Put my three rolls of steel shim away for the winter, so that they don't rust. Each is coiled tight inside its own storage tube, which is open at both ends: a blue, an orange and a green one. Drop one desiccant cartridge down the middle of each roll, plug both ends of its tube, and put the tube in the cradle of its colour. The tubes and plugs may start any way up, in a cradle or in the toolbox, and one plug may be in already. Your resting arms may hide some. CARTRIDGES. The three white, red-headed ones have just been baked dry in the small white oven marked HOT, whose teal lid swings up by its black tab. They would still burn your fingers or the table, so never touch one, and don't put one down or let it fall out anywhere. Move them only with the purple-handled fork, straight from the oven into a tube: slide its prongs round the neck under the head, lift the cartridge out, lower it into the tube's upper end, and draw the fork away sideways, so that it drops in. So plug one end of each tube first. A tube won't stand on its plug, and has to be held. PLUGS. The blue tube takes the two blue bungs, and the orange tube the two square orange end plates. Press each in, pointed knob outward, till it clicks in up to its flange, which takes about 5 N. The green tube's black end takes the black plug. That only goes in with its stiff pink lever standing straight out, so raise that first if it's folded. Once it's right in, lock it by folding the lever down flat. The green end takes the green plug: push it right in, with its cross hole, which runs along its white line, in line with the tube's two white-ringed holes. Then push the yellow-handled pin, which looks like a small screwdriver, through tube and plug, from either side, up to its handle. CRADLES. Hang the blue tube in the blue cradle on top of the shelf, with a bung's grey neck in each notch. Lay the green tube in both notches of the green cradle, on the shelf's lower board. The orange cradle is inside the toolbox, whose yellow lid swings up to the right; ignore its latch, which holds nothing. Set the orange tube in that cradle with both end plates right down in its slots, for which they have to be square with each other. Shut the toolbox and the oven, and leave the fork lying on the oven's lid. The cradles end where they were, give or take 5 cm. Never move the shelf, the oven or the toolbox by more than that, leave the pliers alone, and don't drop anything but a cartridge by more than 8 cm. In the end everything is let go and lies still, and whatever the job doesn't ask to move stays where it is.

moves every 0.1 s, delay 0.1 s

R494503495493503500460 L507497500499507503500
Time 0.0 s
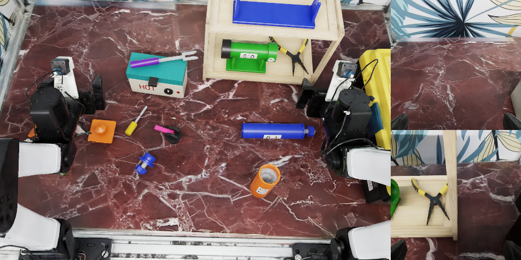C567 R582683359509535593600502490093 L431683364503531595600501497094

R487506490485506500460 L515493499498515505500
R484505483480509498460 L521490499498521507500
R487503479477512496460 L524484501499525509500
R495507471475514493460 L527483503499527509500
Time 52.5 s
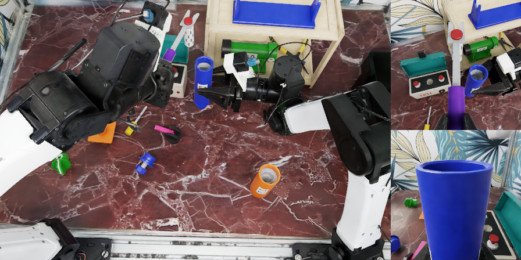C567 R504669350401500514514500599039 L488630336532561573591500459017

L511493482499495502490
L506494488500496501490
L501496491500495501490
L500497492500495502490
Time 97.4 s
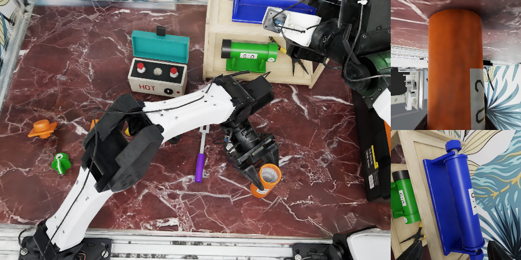C567 R551632364470547583529422555062 L543686295551550430581500558046

R494438481521482523500 L500495500
R492445482519483519500 L501495500
R491451482517485516500 L501496500
R491458483515487513500 L501496500
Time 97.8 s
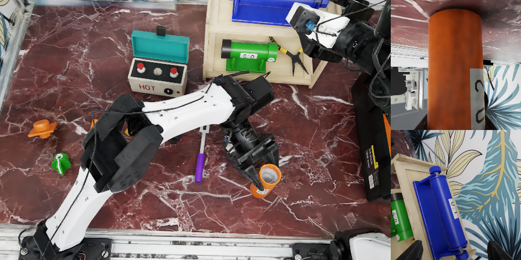C567 R553622359454529584538421548062 L543686295551550430581500559046

R493462484514489511500 L500497500
R495463486513490509500 L500498500
R496465488512491508500
R496468489511492507500
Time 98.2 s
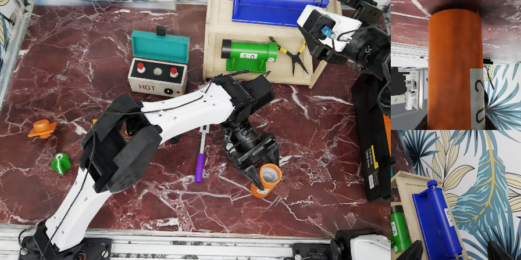C567 R553617356447521582541421546062 L543685295551550430581500559046

R495471489511493507500
R496472488511493507500
R497471489511493506500
R497472491510494505500
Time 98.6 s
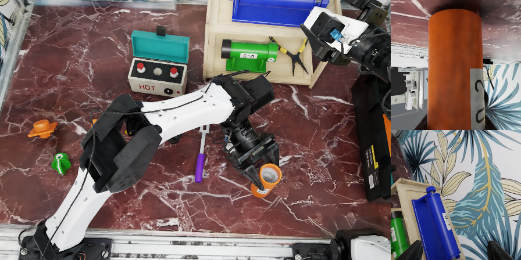C567 R553615354444516581542421545062 L543685295551550430581500559046

R496474493509495504500
R495477494508495504500
R496477495508496503500
R496478495508496503500
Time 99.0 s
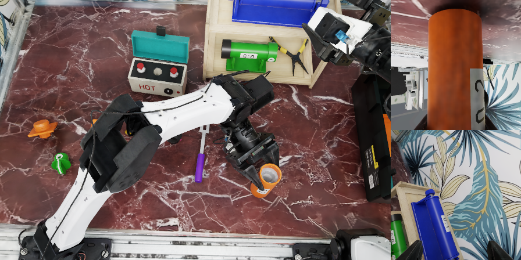C567 R553614353442514580543421545062 L543685295551550430581500559046

R496478495508497503500
R497479496508497502500
R498483497506498502500
R499489499504499501500
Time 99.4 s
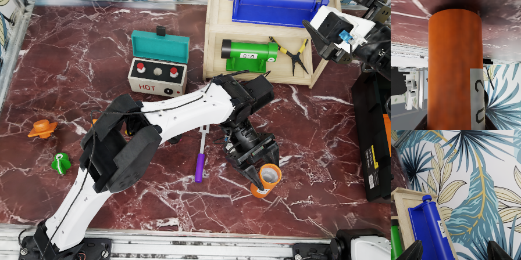C567 R552610352440510579543420542062 L543685295551550430581500559046

R500494500
R500496500
R501498500
hold
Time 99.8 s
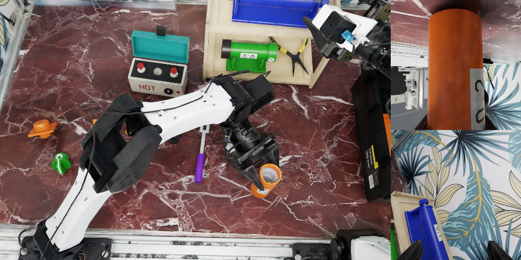C567 R552609352439507579543420540062 L543685295551549429581500559046

hold
hold
hold
hold
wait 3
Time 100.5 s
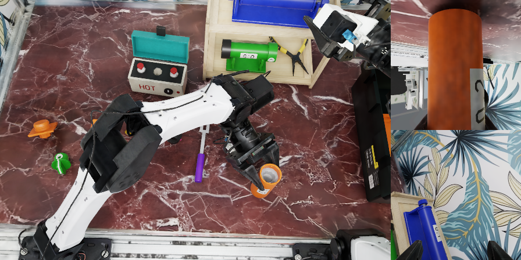C567 R552608351439507579543419540062 L543685295551549429581500559046

hold
L500494501
L500489500
L500479502
L500471503
L496464512503497496490
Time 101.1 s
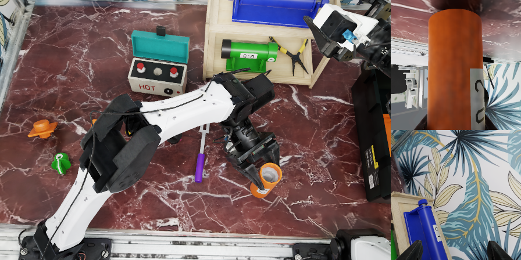C567 R552608351439507579543419540062 L543683295550549429581501558046

L490461519504494494490
L488466519504494494490
L484472527505491493490
L482481531506490493490
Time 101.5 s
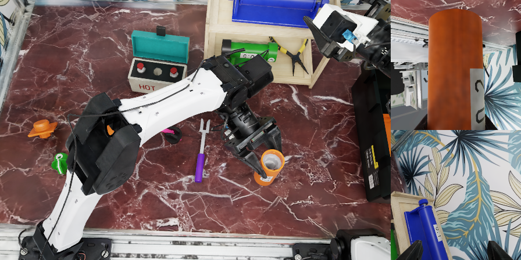C567 R552608351439507579543420540062 L542670300557549434579492561046

L482486533506489493490
R494512494498496502508 L484484537508489492490
R488525489495493505508 L485481538510489490490
R484537485493490507505 L485480537510489490490
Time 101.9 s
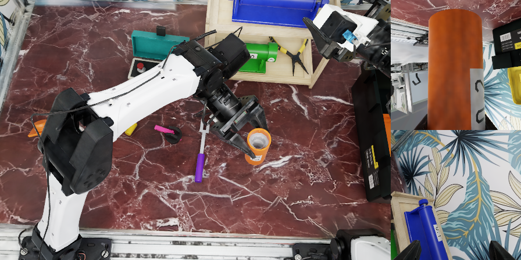C567 R552609351439507579544420541067 L535664309567548443571484569046

R481544484491488509500 L484479537511489490490
R479543484491487510500 L485478539511489490490
R477538483492487510500 L485480538511489490490
R477535481493486510500 L485480539512489490490
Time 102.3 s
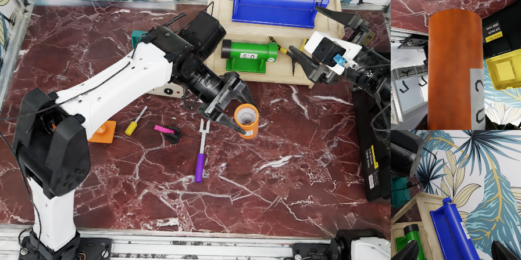C567 R549623347433510573546428552070 L529657320577546456560471575046

R478534480493486509500 L484479539512489490490
R479535480493486509500 L485477540513489490490
R478536479492486509500 L491484529510492492490
R478537479491486509500 L497491518507495495490
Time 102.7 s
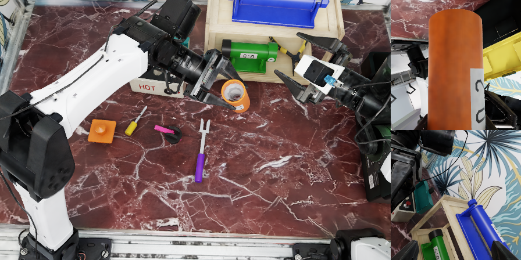C567 R544634342425509565546436562070 L524650331585543469549460578046

R479536481491487508500 L502497510505498497490
R484527486493490506500 L503500508504499498490
R486523486495491505500 L503501507504499498490
R487520486495491505500 L503501507504499498490
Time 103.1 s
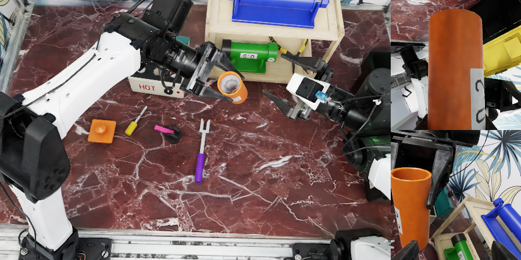C567 R539643339418509557544444571070 L523649333587542472546457578046

R487523486494491504500 L502501506503499498490
R488523487494492504500 L501501505
R489520488495493503500 L501500503
R490518488495494503500
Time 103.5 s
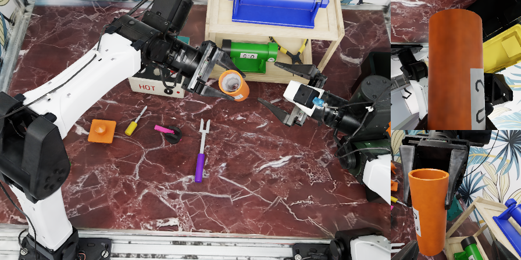C567 R537648336415507553542448575070 L524649334588540473544454577046

R491516489495494502500
R492517489495494502500
R492518489495494502500
R492519489495495502500
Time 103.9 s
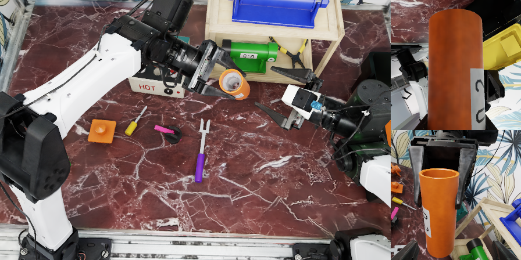C567 R536650335414507550541450576070 L524649335588540474544454577046

R493516490495496501500
R494512491496496501500
R495510493497497501500
R495511493497497501500
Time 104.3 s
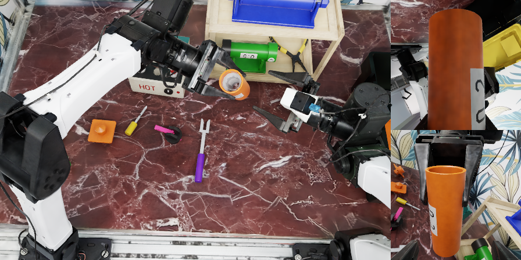C567 R535651334413507549540452578070 L524649335588540474544454577046

R495511493497497500500
R495513493496497500500
R496511494496497500500
R498507496498498500500
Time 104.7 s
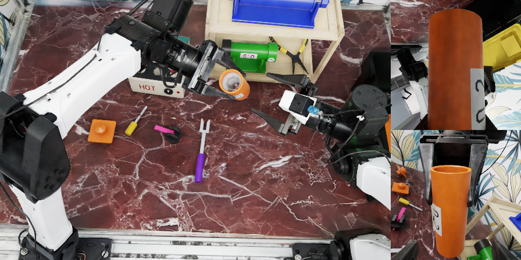C567 R534653333412507548539453579070 L524649335588540474544454577046

R499502498
hold
hold
hold
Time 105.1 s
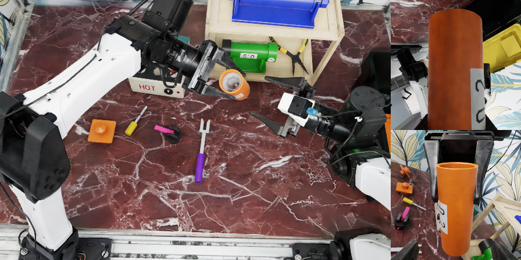C567 R534654333412507546538454580070 L524649335588540474544454577046

hold
R491501505
R482501510
R476501515499501500500
R479494519501504500500
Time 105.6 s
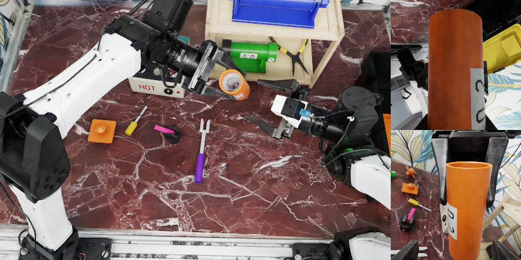C567 R529657332410509542535456583070 L524649335588540474544454577046

R485488520504505500500
R489488519504505501500
R490490517503505501500
R491491515503504501500
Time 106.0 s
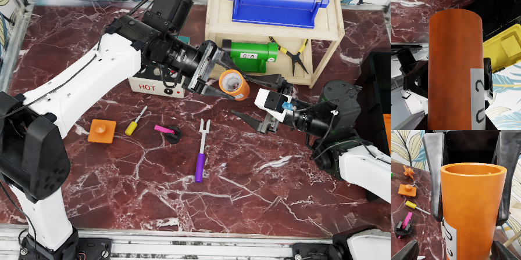C567 R524657336410510543535456583070 L524649334588540474544454577046

R493490513503504501500
R494489512503503501500
R494490512503503501500
R496490511503503501500
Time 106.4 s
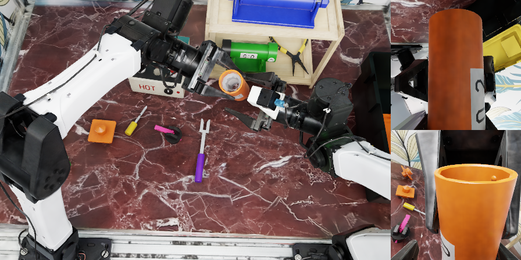C567 R521658337410510543535457583070 L524649334588540474544454577046

R497490511503503501500
R498490510503503501500
R499489509504503501500
R500490508503503501500
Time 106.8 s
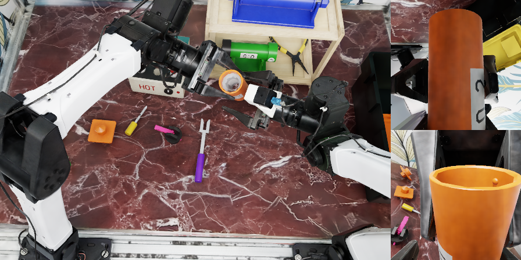C567 R520658338411510544536457583070 L524649334588540474544454577046

R502490508503503501500
R504490508503503501500
R504490508503503501460
R504490508503503501460
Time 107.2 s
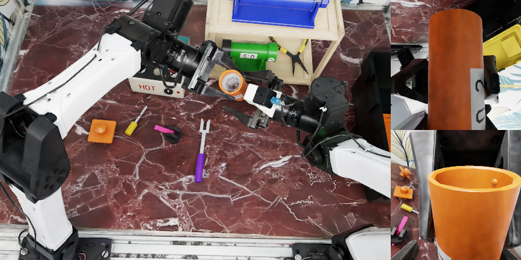C567 R520657339411510545537456582061 L524649334587541473544455577046

R502492505502501500460 L500499502
R501492504502501500460 L501498502
R501493504502501500460 L501498502
R501493504502501500460 L501498502
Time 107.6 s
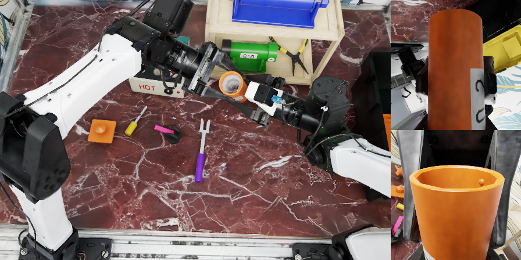C567 R521657339412509546538456581046 L524649334587541473545456578046

R501493504 L501498502
R501493504 L501499502
R501493503
R501494502
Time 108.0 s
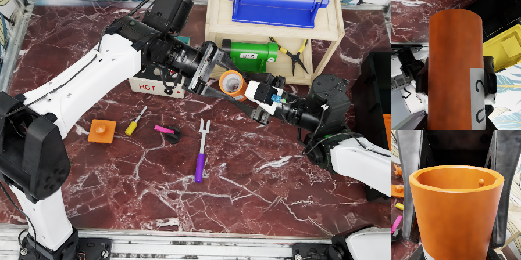C567 R521657340412510546538455581046 L524649334588540473544455577046

R500494501
R500495501
R500495501
R500495501
R500495501
R500495501
R500495501
R500495500
R500496500
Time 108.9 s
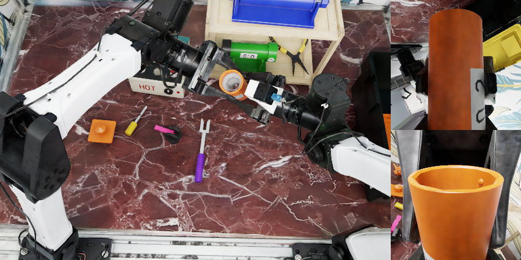C567 R521656340412510547538455581046 L524649334588540474544454577046

R500496500
R500496500
R500496500
R500497500
R500497500
R500497500
R500497500
R500497500
R500497500
R500497500
R500497500
R500497500
R500498500 L500501500500500501516
R500498500 L500501500500500501516
R500498500 L500501500500500501515
R500507500
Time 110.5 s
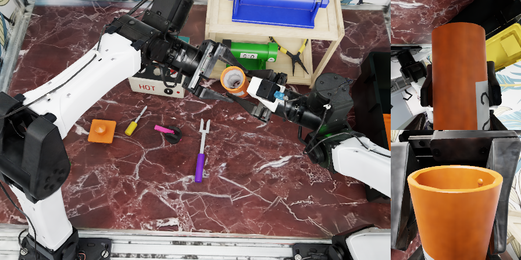C567 R521653340412506548540455580046 L524648335588541474544452576061

R500514500499499496490 L499502498497499501500
R500514500499499496490 L499502499497499501500
R499514500498499496490 L496501499497500501500
R499513499498499497490 L492499500497500501500
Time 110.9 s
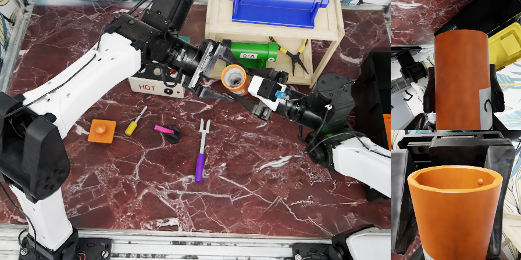C567 R521652341412505548540454579046 L524648335588541474544452576061

R500512499497499498490 L485495501
R500510499497499498490 L479491504
R499507496490498503490 L468493505500499502500
R498505492484497507490 L460496502501499503500
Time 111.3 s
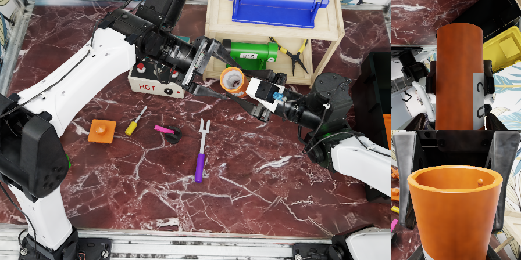C567 R521654341412507547539454580046 L520647337587542476544453577061

R499503493486498507490 L470498497
R499502492484497508490 L471505491503499506523
R500502490482497510490 L471512487507498510523
R500502490483497509490 L472515486508497511512
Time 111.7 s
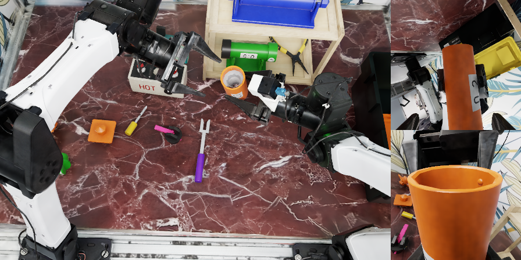C567 R520654339410507544539466586046 L510649339586547479544455578078

R499502489482497510490 L467519488509497513500
R499501489482497510490 L463523492510496515500
R500501490483497509490 L463524493509496515500
R500501490482497509490 L460524492510497515500
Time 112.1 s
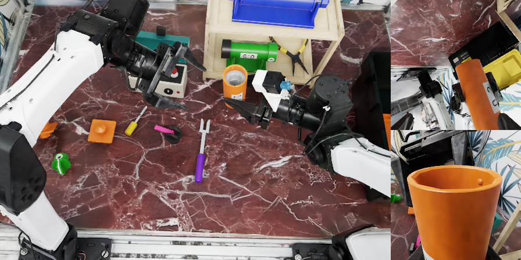C567 R519654337409506540539484591046 L500655336580559487547453575084

R500501489481496509490 L458522491511498515500
R500502489482496509490 L458521491511498515500
R500502489482496509490 L457519490511499515500
R500502489481497508490 L456518490511500515500
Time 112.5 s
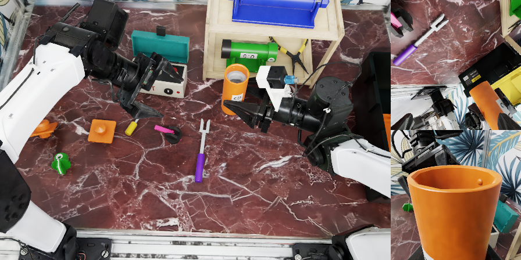C567 R519654335407505536536502593046 L488661335571570497551452571084

R501501490482497508490 L456517490511500515500
R501500489482497508490 L454517489511501516500
R501499489482496508490 L454516487511502516500
R500500489482496507490 L455515487510503516500
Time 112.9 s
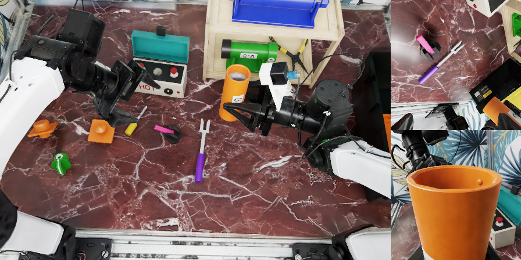C567 R518654332405503532532521592046 L475665334561579507556450566084

R500499489481496507490 L454515487510504516500
R501500489481496507490 L454515486510505517500
R501501489482496507490 L456515486509505516500
R501501488481496507490 L456514485510506516500
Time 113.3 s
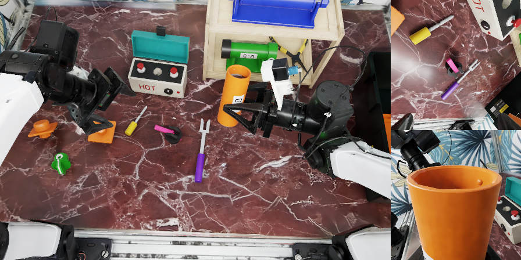C567 R518654330404502528526538589046 L461668332549585517564451560084

R500501488480496507490 L455514486510507517500
R500501489482496506490 L460513487509507516500
R500501489481496505490 L460513488510508517500
R500501488479495505490 L458514488510508518500
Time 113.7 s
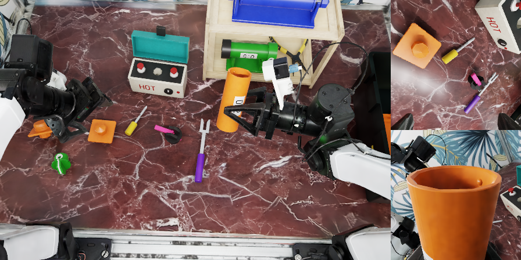C567 R517654328403500524520555581046 L448671329537589525573455552084

R500501489482496505490 L464512491509507515500
R500501487480495505490 L463512494511508517500
R500501486478495505490 L462514496512509519500
R500501488482495504490 L469513497510508516500
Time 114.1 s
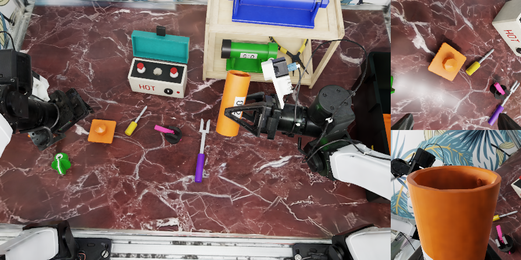C567 R517653326402499520514570570046 L436674327526591532581461544084

R499502488481495504490 L467513500511508517500
R499501487479494504490 L464515504512509519500
R499502485475494504490 L459521504514508522500
R499502484473493503490 L458522507515509524500
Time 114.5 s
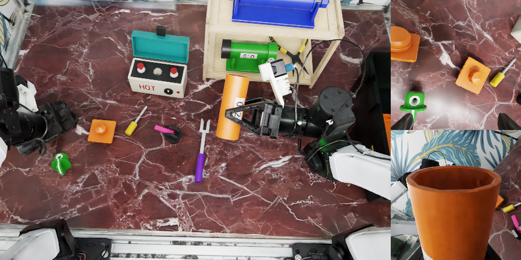C567 R517653323401498515507582556046 L425679325514591540588470536084

R499501487480495502490 L470513509512508519500
R499501487482495502490 L473511512512507518500
R499501488483495502490 L476510513513506517500
R499500487483495502490 L476514509512504516500
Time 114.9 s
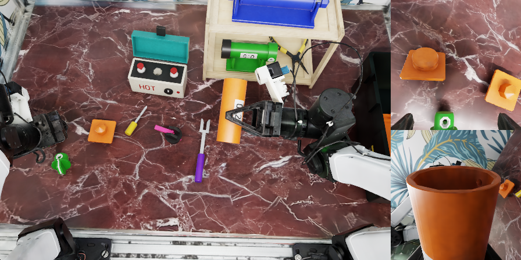C567 R517653321401498511502592538046 L417685326502587549594482528084

R499501489487496502490 L481509509510503513500
R499502491492498501490 L484504510510503512500
R499502493496499501490 L486504510510502511500
R499502495 L487506507509501510500
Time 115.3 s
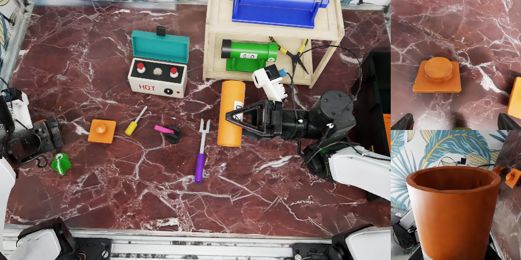C567 R516653319400497508500596527046 L412689327495583555597490524084

R500502495 L488506506508501510500
R500502495 L489503506508501509500
R500502496 L489502506507500509500
L489503505507500508500
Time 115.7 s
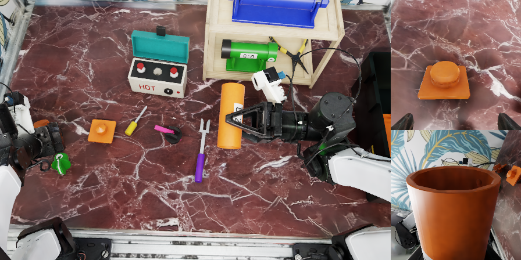C567 R516653318400497507499597525046 L410693328490580559597495522084

L490503505506500507500
L492501504505500505500
L494499504504500504500
L496499503504500503500
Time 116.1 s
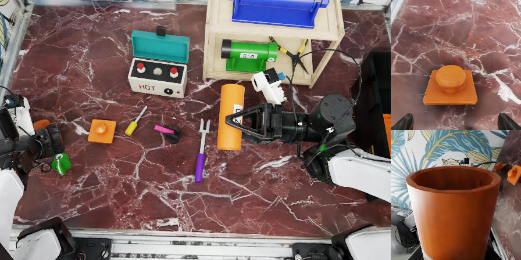C567 R516653318400497507499597526046 L408693329487578562598499522084

L497501501503500503500
L497502500502500502500
L497500500
L498497502
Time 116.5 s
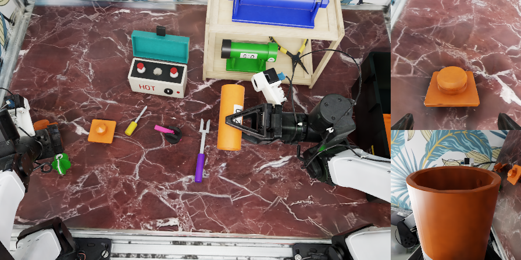C567 R516653318400497507499597526046 L408694329486576563598500522084

L500498501
hold
hold
hold
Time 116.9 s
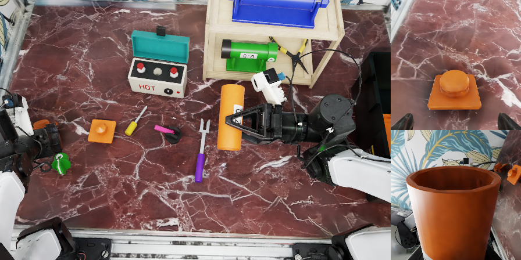C567 R516653318400497507499597526046 L407693329485575564598501522084

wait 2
L499510507
L497516513
L496520516
L496515517
